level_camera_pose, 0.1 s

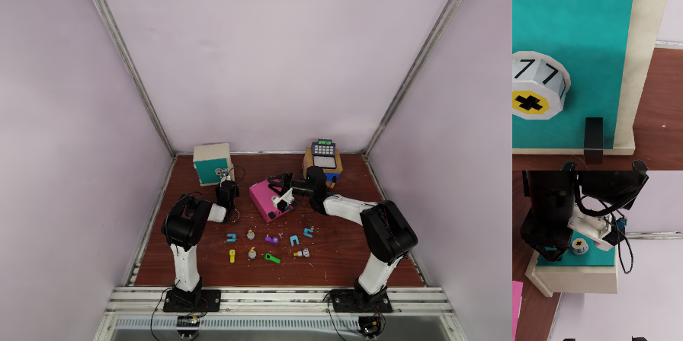R 48 677 498, -94 13 31, -10 -99 12, 31. L -155 800 600, -14 34 93, 99 0 15, 34. Camera 873, -1 77 64, 100 2 0
R512669375406513531490401512031 L461700400486534593599500515034

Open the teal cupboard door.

R512669374406514531490401512032 L461702403486533593599500514034
